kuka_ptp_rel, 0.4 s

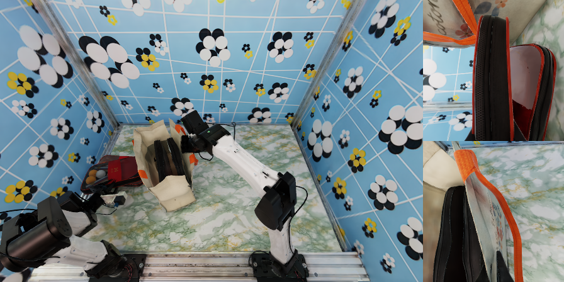R joints 42 115 116 -52 0 31, 396 48 227, 47 42 -78, 27 -91 -33, 6. L joints 44 91 14 50 62 103, 303 384 85, 91 -36 -21, -26 -9 -96, 23. Camera -46 -52 798, 64 0 -77, 0 -100 0

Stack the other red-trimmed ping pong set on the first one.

R: GRIP(0.0)
L: PTP_REL {A1 -1.18, A2 13.47, A3 3.99, A4 8.12, A5 1.34, A6 1.76}
L: GRIP(0.0)
